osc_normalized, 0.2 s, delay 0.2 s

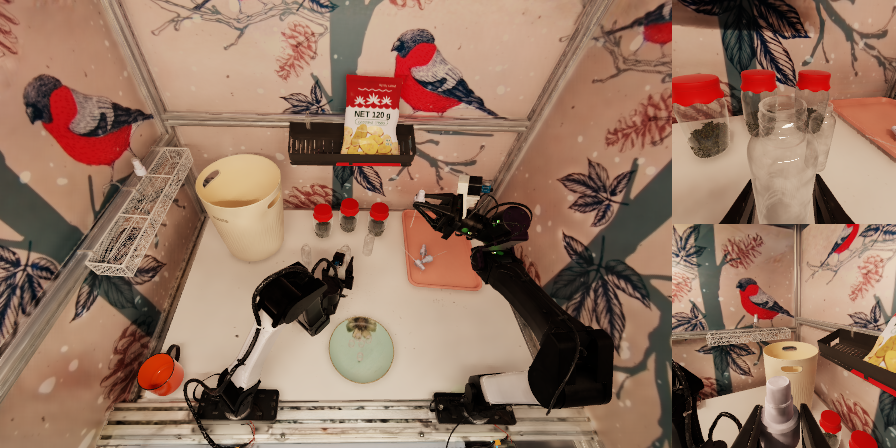R 342 -125 435, 33 92 20, 94 -34 0, 25. L 412 31 94, 95 -30 -2, -30 -95 1, 36. Camera -153 78 916, 66 -1 -75, 1 -100 3

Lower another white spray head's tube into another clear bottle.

[0.000, 0.000, 0.000, 0.000, 0.000, 0.000, 0.78, -0.053, -0.104, 0.119, 0.003, 0.010, -0.215, 0.70]
